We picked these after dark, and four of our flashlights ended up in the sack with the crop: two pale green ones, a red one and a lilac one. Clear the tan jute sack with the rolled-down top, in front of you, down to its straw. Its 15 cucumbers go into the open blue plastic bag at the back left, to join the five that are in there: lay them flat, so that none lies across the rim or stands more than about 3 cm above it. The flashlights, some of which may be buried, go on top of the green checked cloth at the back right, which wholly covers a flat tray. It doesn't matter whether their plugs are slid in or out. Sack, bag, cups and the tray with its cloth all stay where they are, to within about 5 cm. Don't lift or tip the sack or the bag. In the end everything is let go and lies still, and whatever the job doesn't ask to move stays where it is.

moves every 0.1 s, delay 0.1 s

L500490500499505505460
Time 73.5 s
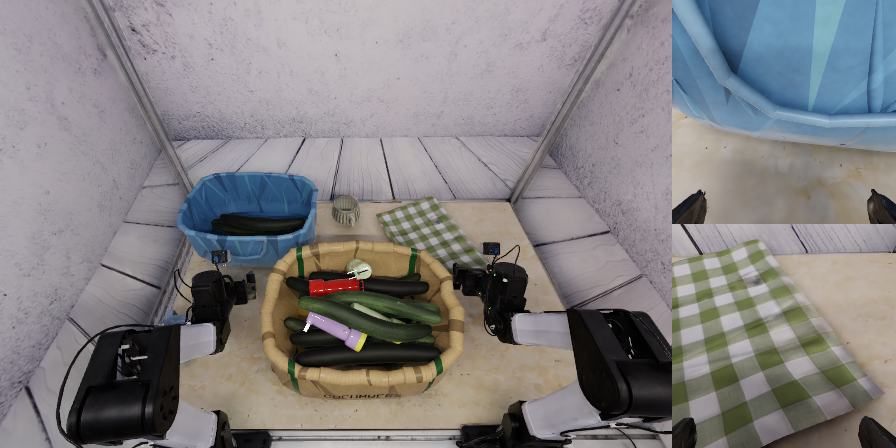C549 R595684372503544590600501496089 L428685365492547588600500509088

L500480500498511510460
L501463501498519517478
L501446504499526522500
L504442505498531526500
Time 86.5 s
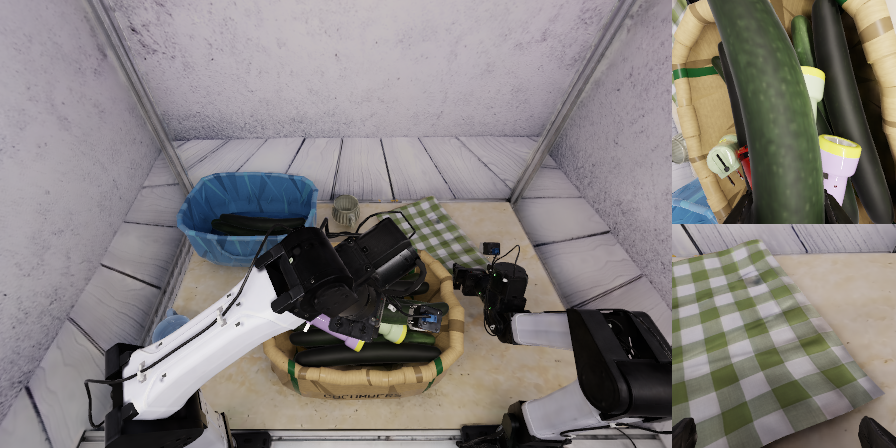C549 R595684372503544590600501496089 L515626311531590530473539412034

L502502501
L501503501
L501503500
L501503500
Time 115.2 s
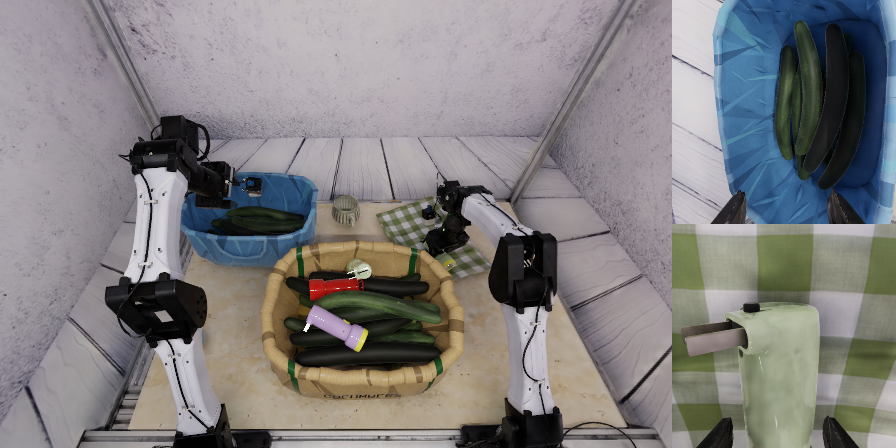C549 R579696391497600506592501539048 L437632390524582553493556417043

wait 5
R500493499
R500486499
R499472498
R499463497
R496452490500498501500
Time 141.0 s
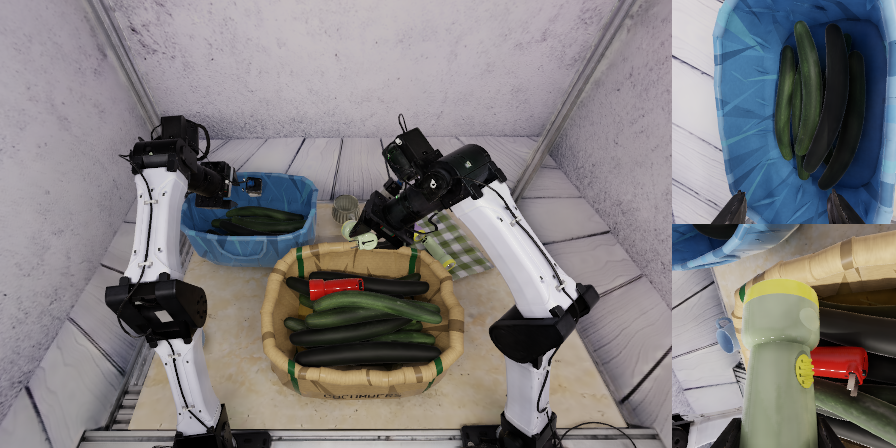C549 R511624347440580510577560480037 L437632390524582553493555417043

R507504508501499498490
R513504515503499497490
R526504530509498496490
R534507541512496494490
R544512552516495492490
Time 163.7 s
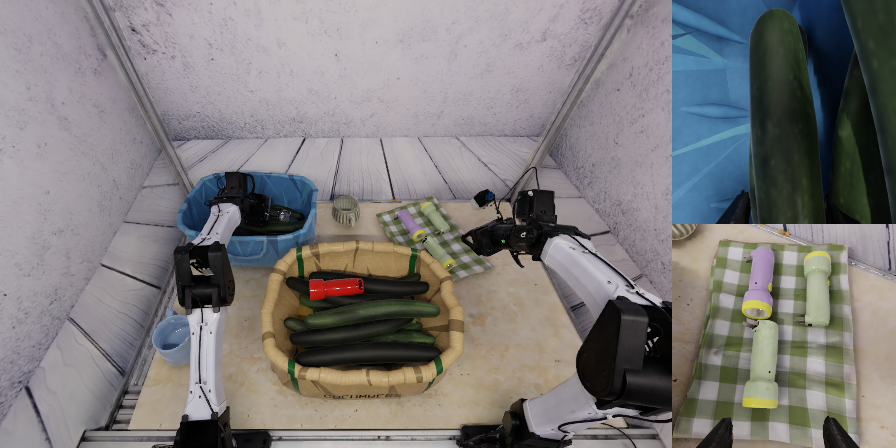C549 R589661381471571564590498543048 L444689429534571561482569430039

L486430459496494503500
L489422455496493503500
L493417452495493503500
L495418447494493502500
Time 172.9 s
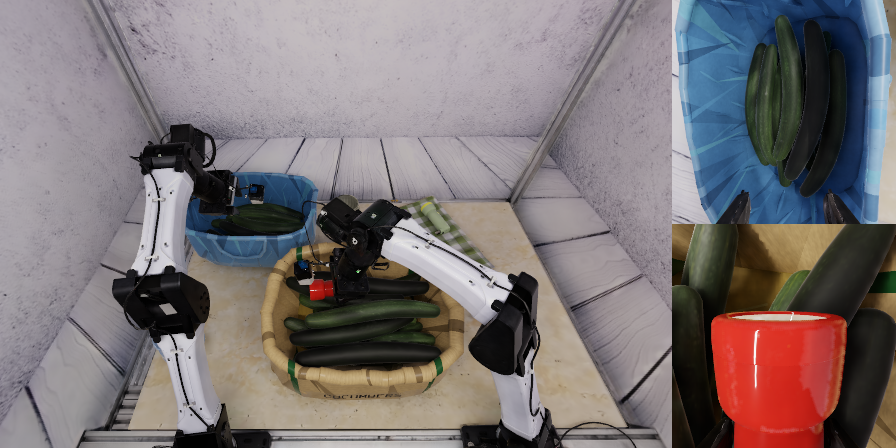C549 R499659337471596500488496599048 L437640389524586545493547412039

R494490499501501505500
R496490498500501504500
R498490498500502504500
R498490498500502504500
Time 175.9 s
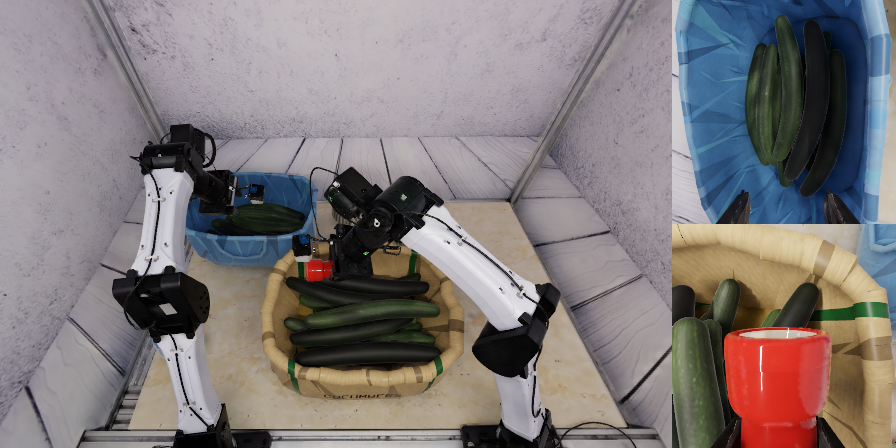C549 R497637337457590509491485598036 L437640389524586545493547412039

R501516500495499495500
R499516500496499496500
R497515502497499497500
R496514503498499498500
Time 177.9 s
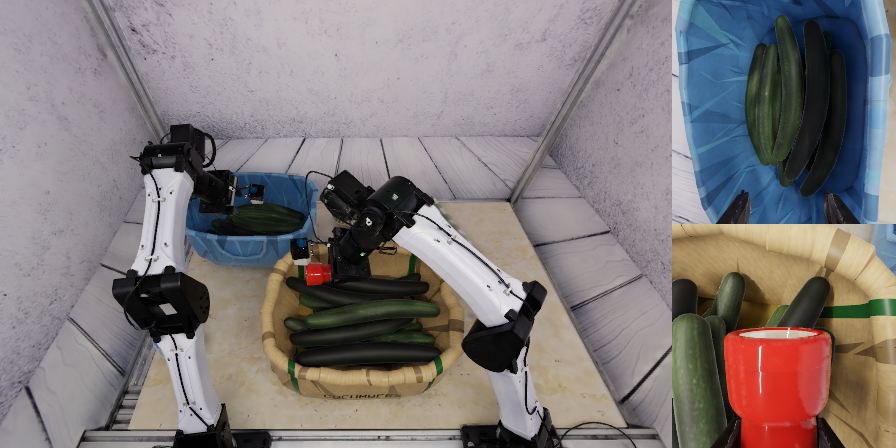C549 R497641337461592505489490599036 L437640389524586545493547412039

R533496519499511500500
R545490527500515501500
R557486534501519501500
R562485537501521502500
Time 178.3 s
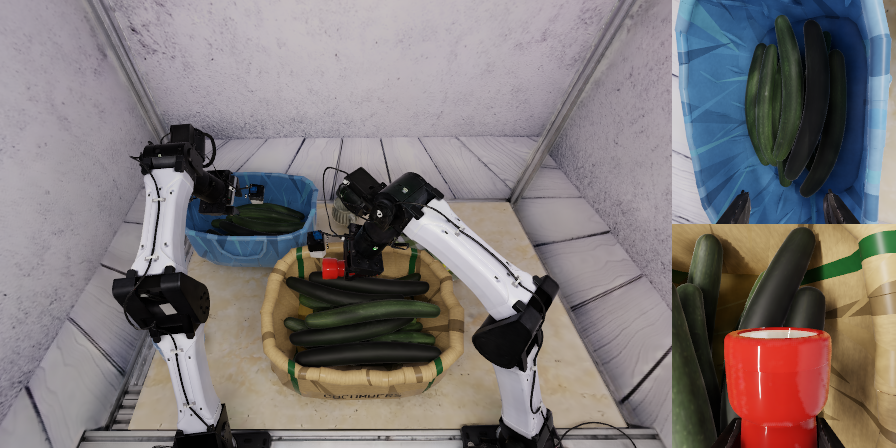C549 R507644344464593506499494600036 L437640389524586545493547412039

R565489539500522501500
R566493538498522500500
R566494537497522500500
R566495534496522499500
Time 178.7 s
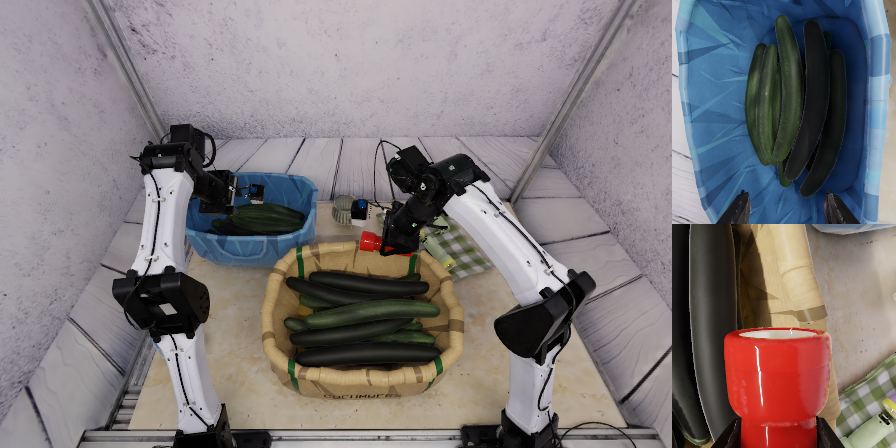C549 R529642359467593514523494597036 L437640389524586545493547412039

R565496535497522500500
R564501536497522500500
R564511536496522500500
R564515537496522500500
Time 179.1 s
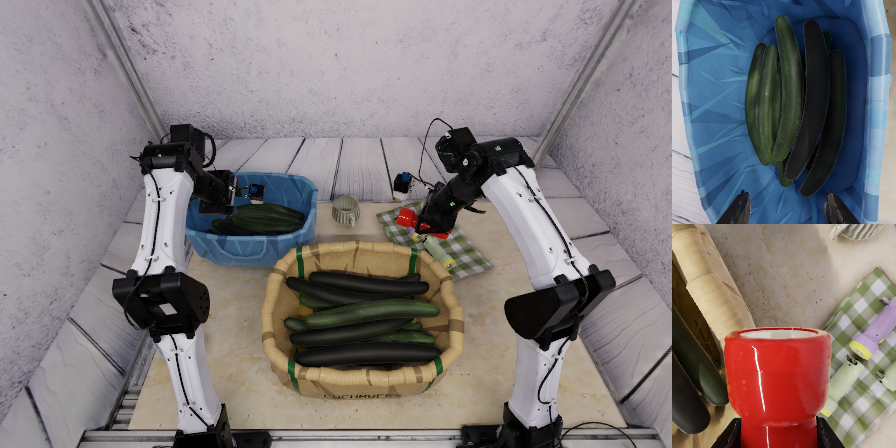C549 R551639372470593522546493589036 L437640389524586545493547412039

R560526535493522499500
R557535535491522498500
R549551529490523498500
R545561525490524498500
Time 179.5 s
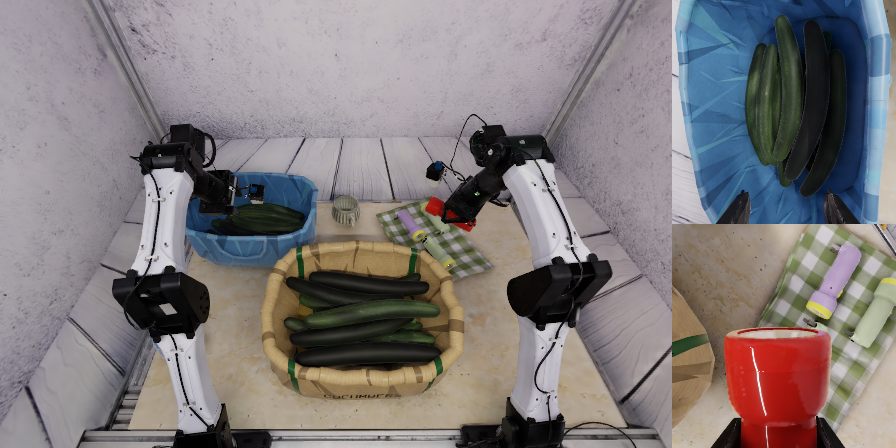C549 R571646384476594524565497576036 L437640389524586545493547412039

R541567522493524497500
R539563527499525497500
R536560529501524496500
R533553530503524496500
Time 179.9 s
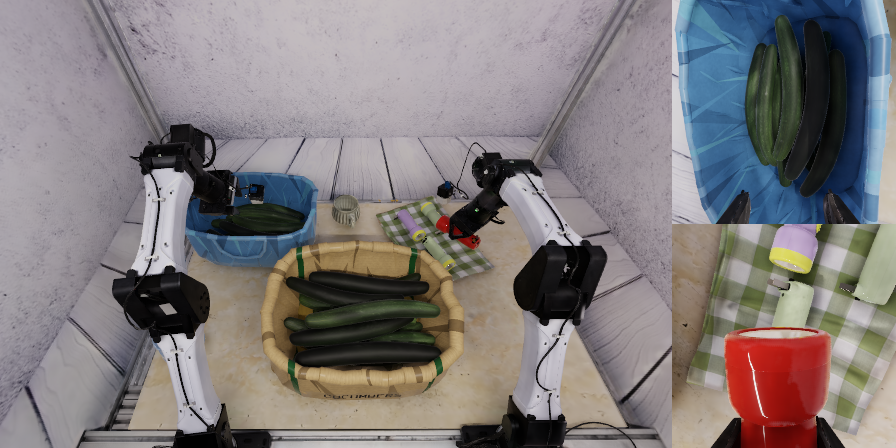C549 R583670388482597516580505560036 L437640389524586545493547412039

R526546527504517497500
R520548520503511498500
R514543513501507498500
R510537511501505498500
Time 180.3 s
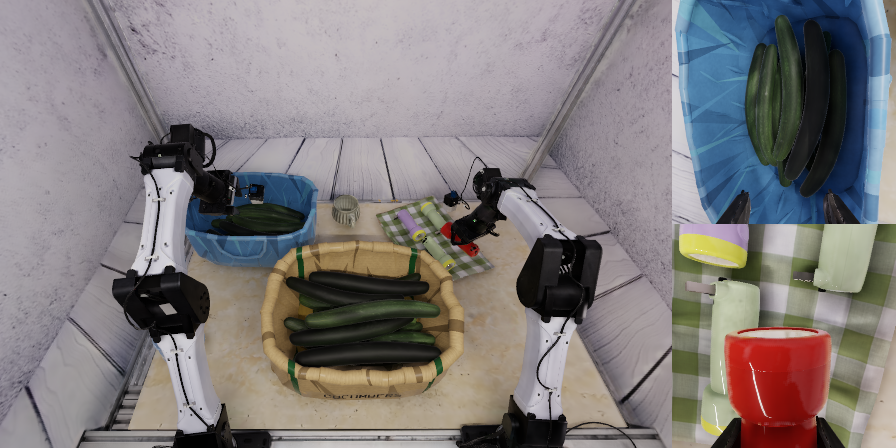C549 R590684393485597520588503548036 L437640389524586545493547412039

R508528510501504498500
R507525506501503498500
R507522504500503498500
R506521502499503498500
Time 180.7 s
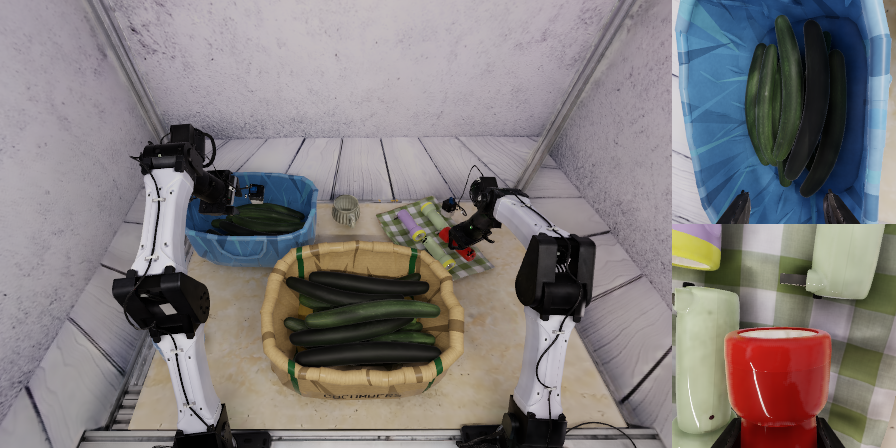C549 R591691395486596522588502547036 L437640389524586545493547412039

R507515502499503498500
R506513501498503498500
R506512499497503498500
R506512499497503498500
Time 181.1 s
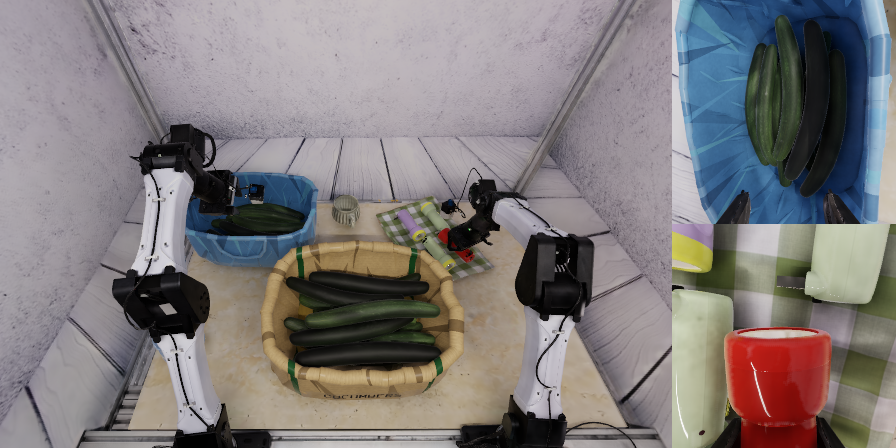C549 R591692396486596524588501548036 L437640389524586545493547412039

R506511499497503498500
R506511499497503498500
R506509499498503498500
R504504500
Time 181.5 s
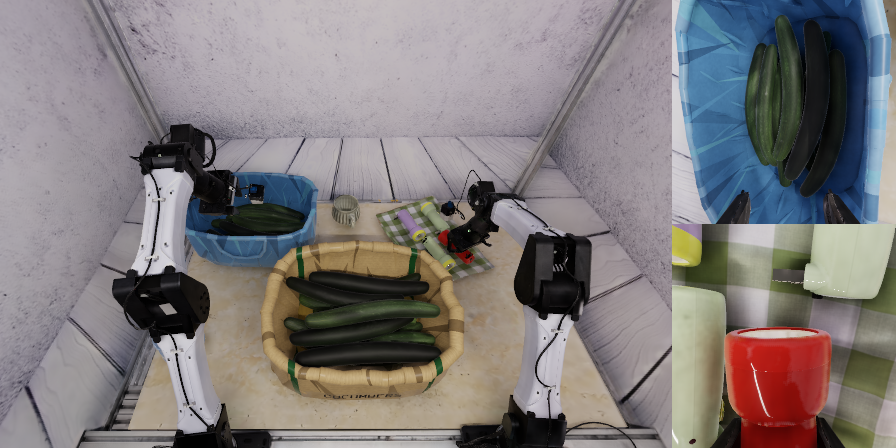C549 R591695396487597522589501546036 L437640389524586545493547412039

R503500500
hold
hold
hold
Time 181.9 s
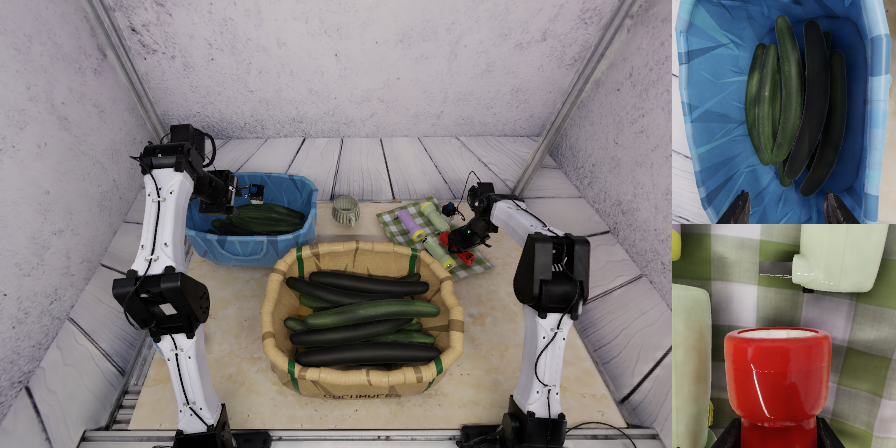C549 R592696396489597522589500545036 L437640389524586545493547412039

R499499499500500501514
R499499499500499501512
R499498500500499501508
R499498500
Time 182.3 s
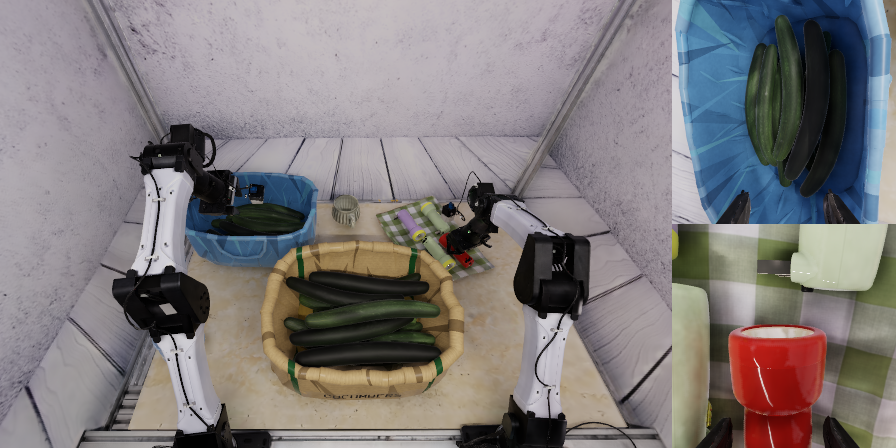C549 R593696396489597522589500545048 L437640389524586545493547412039

R499498500
R498498500
R498498500
R499498500
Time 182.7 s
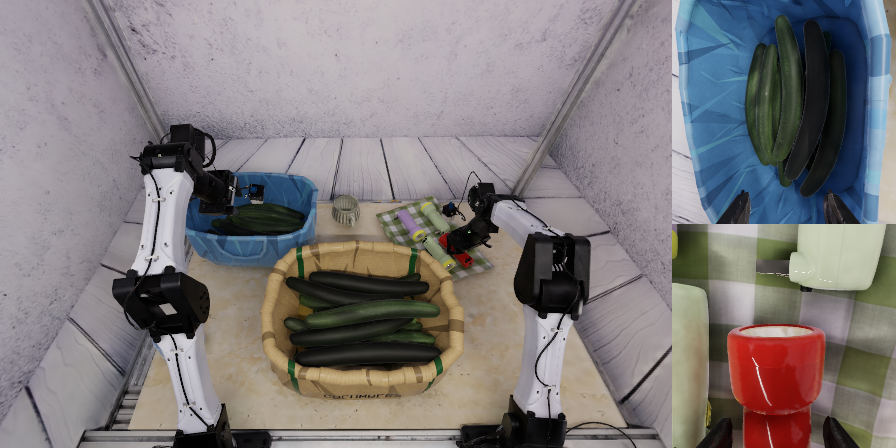C549 R593696396488597522590501545048 L437640389524586545493547412039

hold
R500498500
R500498501
R500498501
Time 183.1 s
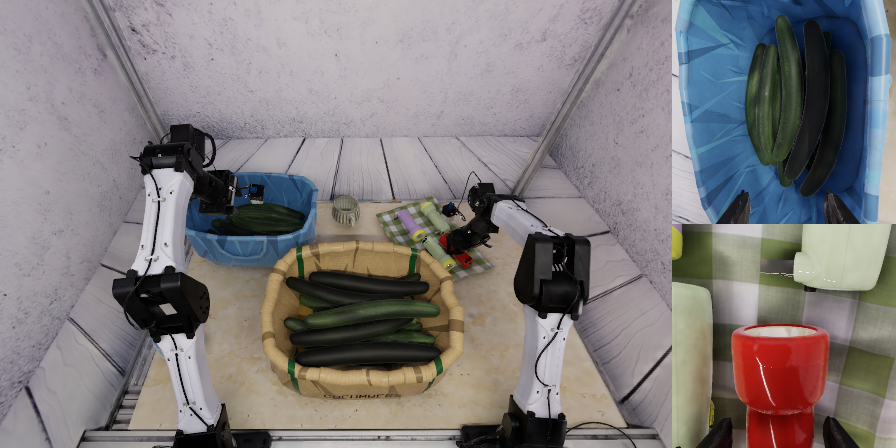C549 R592696396488597522589501545048 L437640389524586545493547412039

R500498501
R500498502
R500498502
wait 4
R500495498 L507499494499500499500
R501488497 L515499488498499499500
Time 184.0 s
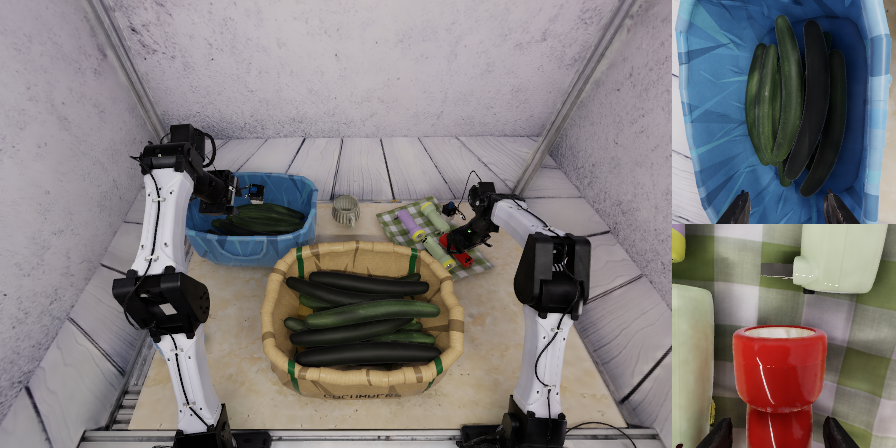C549 R592695396488597522589501545048 L437640389524586544493547412039

R502477496 L529497476496498498500
R504467494 L540492469495496498500
R506455489 L549489461494494498500
R507445483 L553490457493492498500
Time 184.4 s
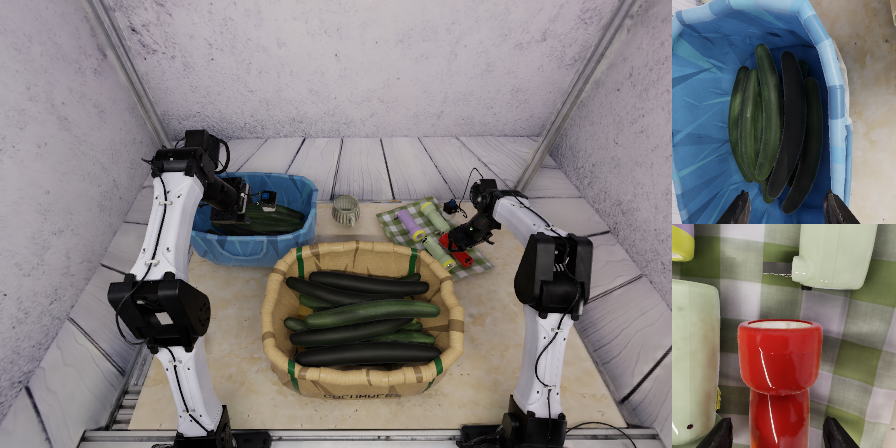C549 R593692395488597521589502545048 L448640381527588539493542409039

R508437475 L554494454490490498500
R508435469 L553496454489489498500
R508443466 L552499453488488498500
R507451467 L551502451486488499500
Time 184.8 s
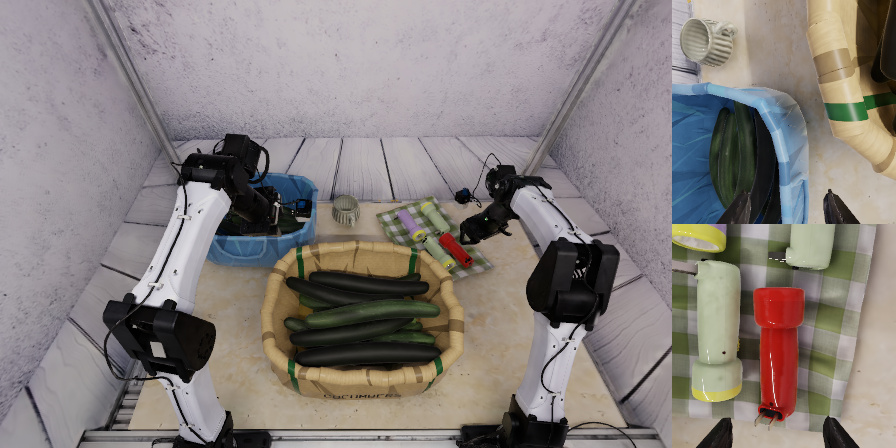C549 R596674389488597523589501545048 L469636366530590533496535406039

R504465473 L550501450486487499500
R502474479 L550500450487487499500
R500484486 L548500451487487499500
R500489491 L546500453487486500500
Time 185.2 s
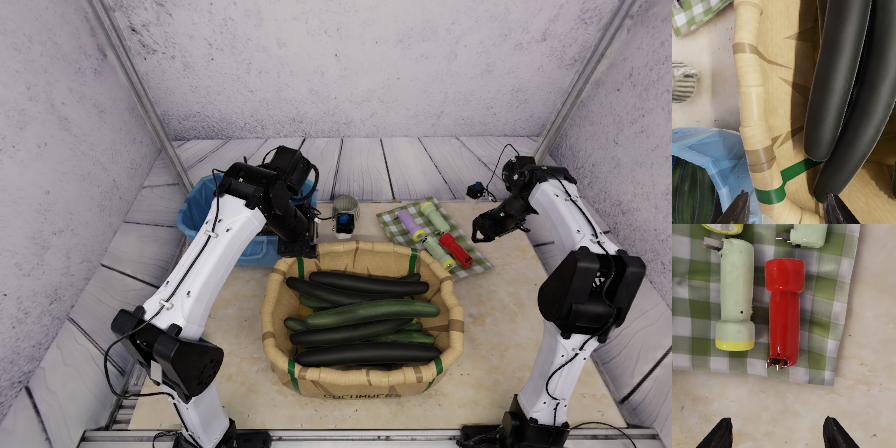C549 R598665382488597522589501545048 L490636350532592523501524403039

R500491495 L539500461489487500500
R500490496 L534498469491487500500
R500490497 L524499480493489501500
R500490498 L517502488494490502500
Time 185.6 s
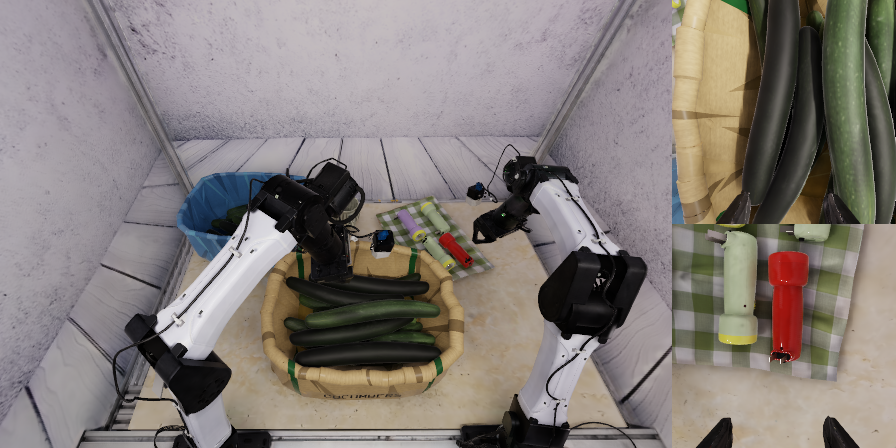C549 R598664381488597520589502545048 L505634335534593515506513401039

R500491498 L508507497496492503500
R499494499 L503510502497493504500
R500498500 L500509505498495504500
L499509506499497505500
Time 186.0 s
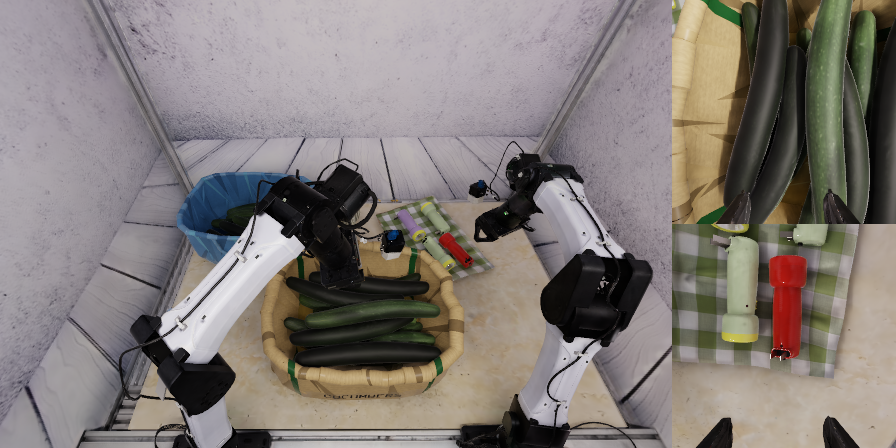C549 R598662381488597523589501545048 L508633332535593513512510401039

L499509506499498505500
L500508506500498504500
L500507505500498503500
L500503503
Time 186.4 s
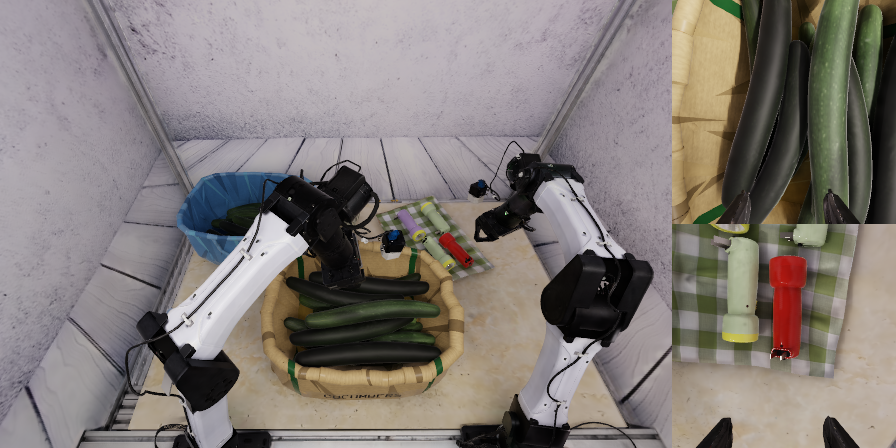C549 R598661381488597523589501545048 L508634332532594513514509401039

L500502502
hold
hold
hold
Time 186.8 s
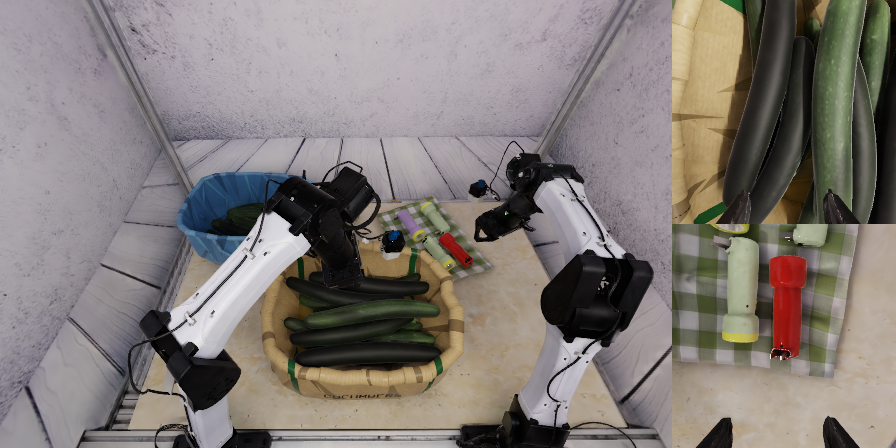C549 R598661381488597523589501545048 L508635333531594513515509402039

hold
L507503493497500501510
L514507486494500503510
L521517480490500504505
L522526477487500506500
L515537483486498509500
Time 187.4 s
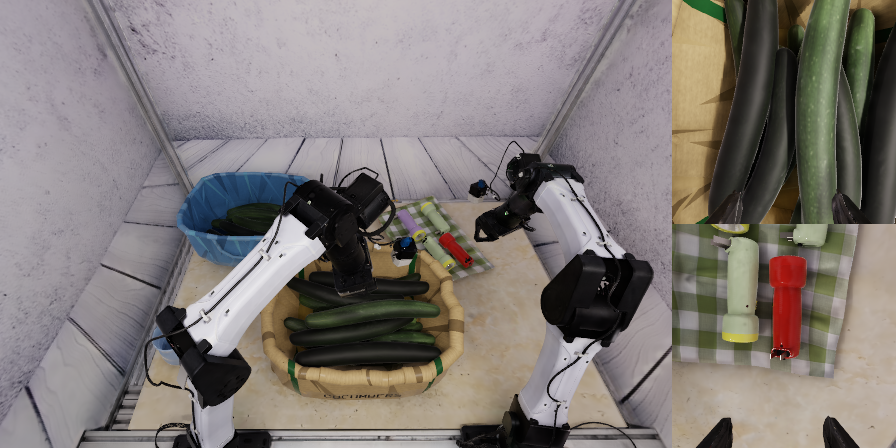C549 R598661381488597523589501545048 L513638330528596508513505401048

L510543488487498511500
L505541492490498508500
L503537493493499506500
L503528495496499502500
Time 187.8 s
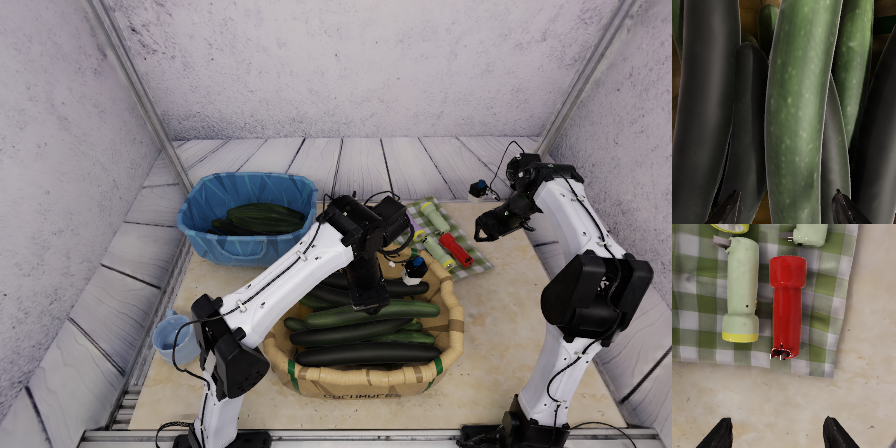C549 R598661381488597523589501545048 L517651326518598498514495401048

L506520498
L505515499
L504510499
L503504498
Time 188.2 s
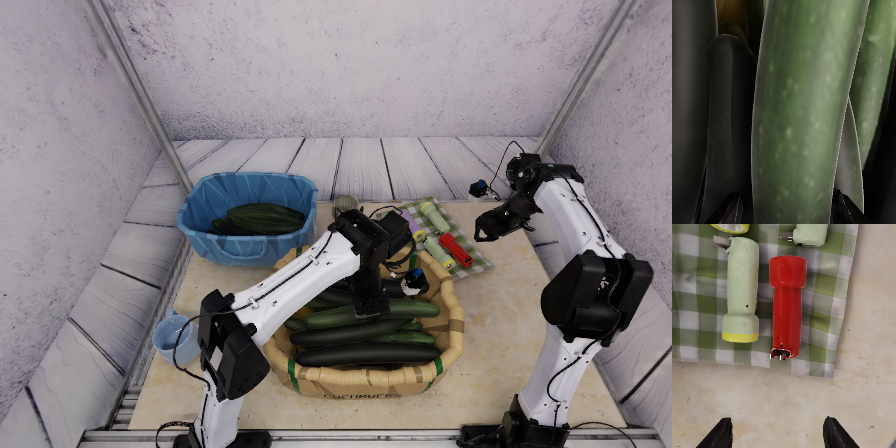C549 R598661381488597523589501545048 L518659326515599495515493401048

L502500497
L501500497
L501500497
L501500497
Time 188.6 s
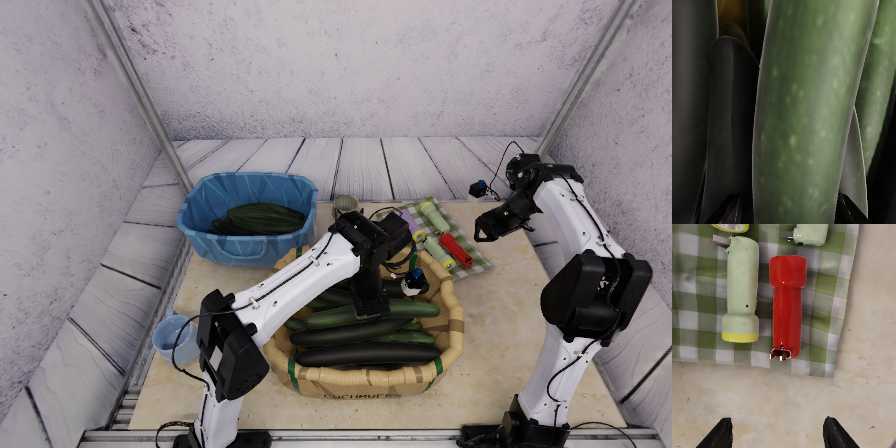C549 R598662381488597522589501545048 L518659326516599496516493401048

L501500497
L501500497
L501500497
L501500497
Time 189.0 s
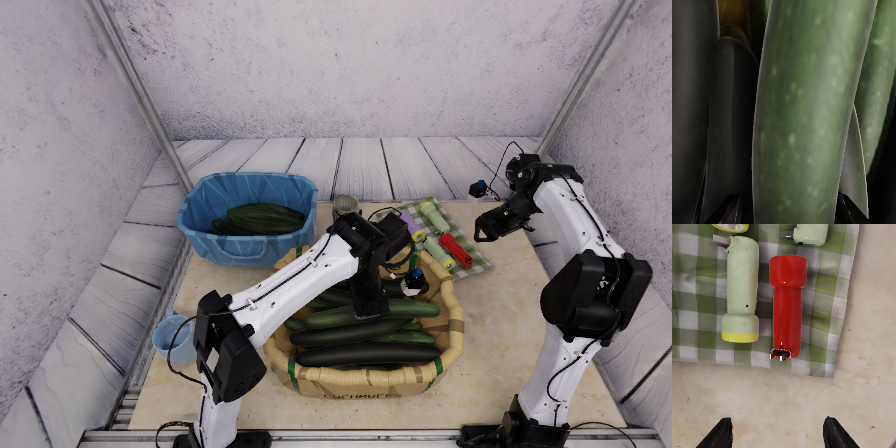C549 R598662381488597522589501545048 L518659326517599497516494401048

L501500497
L501500497
L501500497
L501500497
L501500498499500499494
L501500498499500500494
L500499499499500500488
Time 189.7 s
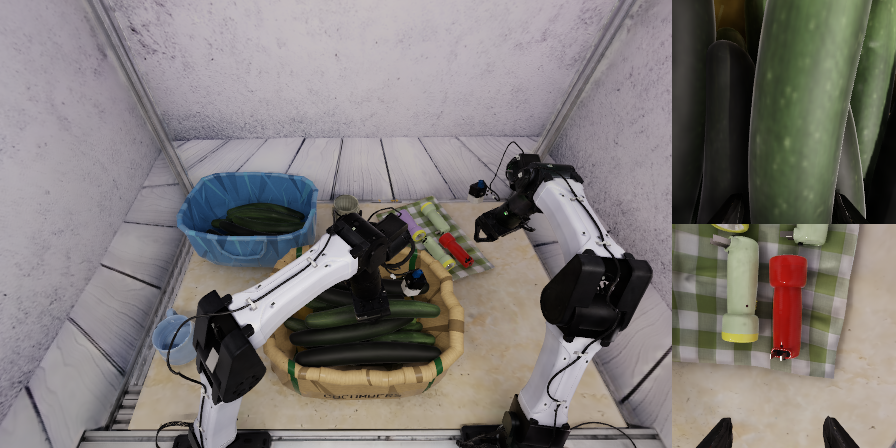C549 R598662381488597522589501545048 L519660325518598495515493401045

L498499501501500501488
L498499502501500501488
L499499501501500501488
L499499502501500501494
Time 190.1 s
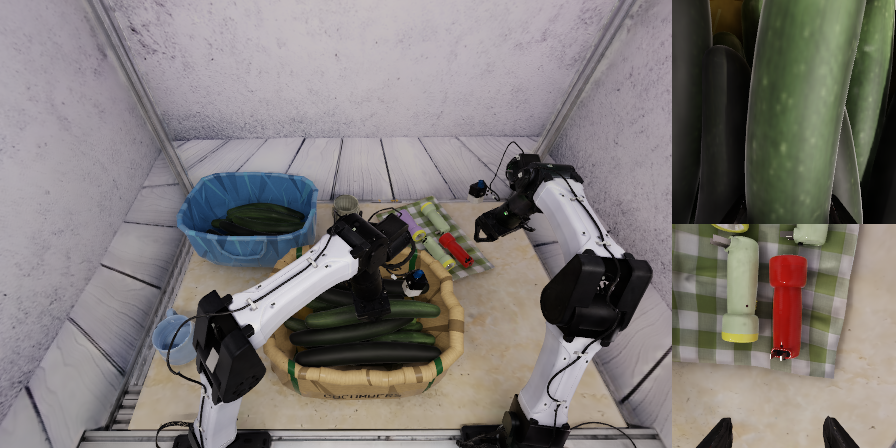C549 R598662381488597522589501545048 L519660325518598495515492401036

L499499501501500501494
L499493502503500501494
L499487502505500500504
L499477502508500500500
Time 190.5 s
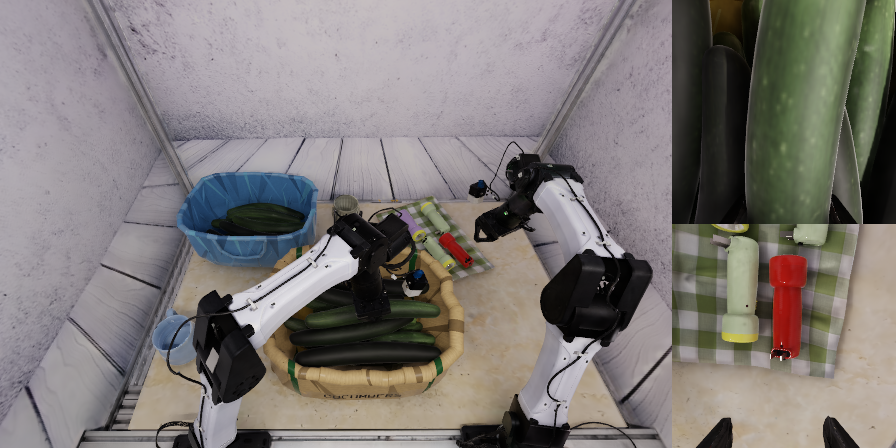C549 R598662381488597522589501545048 L519660325518598496515493401036

L499467502511500499500
L499457503514500498500
L499451505516499497500
L498453506516499496500
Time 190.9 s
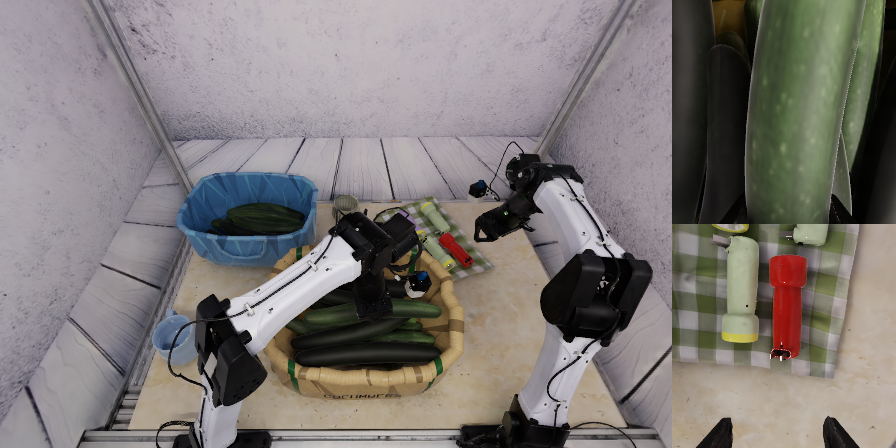C549 R598662381488597522589501545048 L519655324515599501513499401036

L498456508515498496500
L496466510512497496500
L496472510510496495500
L497478510509497495500
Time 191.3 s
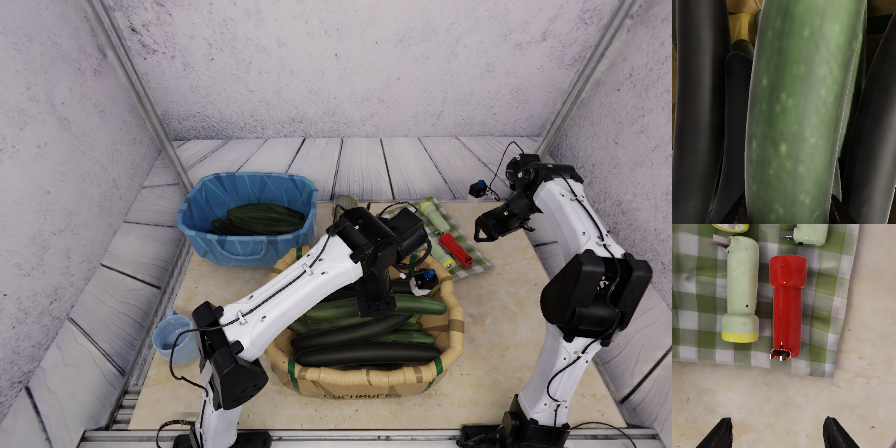C549 R598662381488597522589501545048 L519648323514599508511506401036

L498479510508497495500
L499479510508497495500
L499479509508497494500
L500479508508498494500
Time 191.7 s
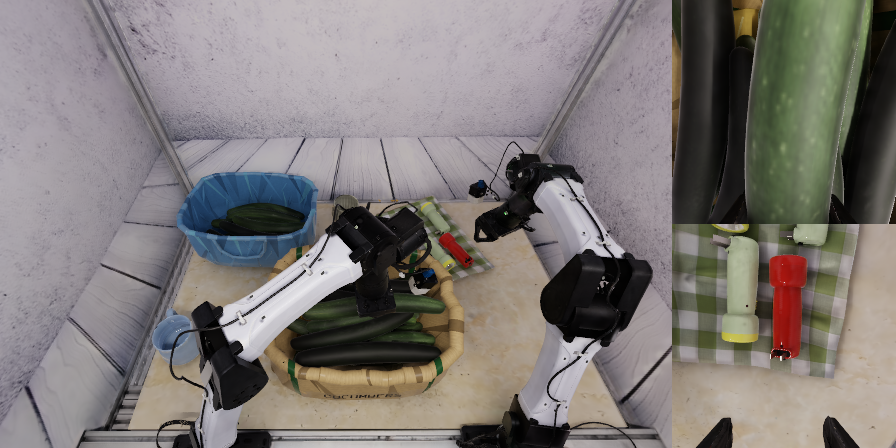C549 R598662381488597522589501545048 L519648324513599509512508401036

L501481506506499494500
L501483504505499494500
L502487503504500496500
L502494502502500498500
